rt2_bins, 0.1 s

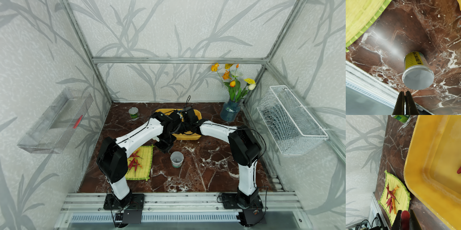R 366 85 137, 16 83 -54, 27 -56 -78, 9. L 220 84 156, -9 -8 -99, 75 -66 -2, 2. Camera -128 59 868, 64 -1 -76, 0 -100 0

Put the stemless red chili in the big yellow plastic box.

0 138 126 122 121 129 125 238 127 122 123 130 126 130 255
